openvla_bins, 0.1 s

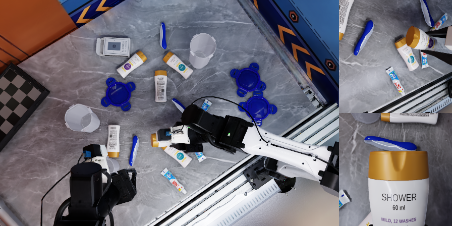R 12 79 914, -65 21 73, -10 -98 19, 36. L -113 159 750, 28 -24 93, 87 -35 -36, 46. Camera 1023, 0 -14 -99

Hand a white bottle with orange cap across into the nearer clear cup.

131 133 125 127 123 126 0 133 128 130 127 133 130 126
